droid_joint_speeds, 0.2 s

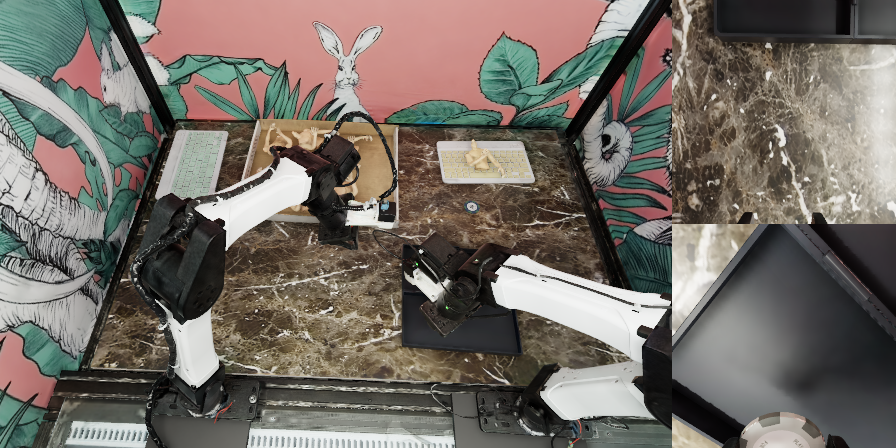R joints 47 80 46 -52 1 6, 159 -140 58, 6 5 -100, 63 -77 0, 38. L joints -32 107 85 -56 20 57, 298 38 118, -3 -41 -91, -100 3 2, 27. Camera -119 46 831, 54 3 -84, 5 -100 -1

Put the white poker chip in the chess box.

[0.00, 0.07, -0.24, 0.31, -0.02, -0.01, 0.64, 0.00, 0.00, 0.00, 0.00, 0.00, 0.00, 0.70]
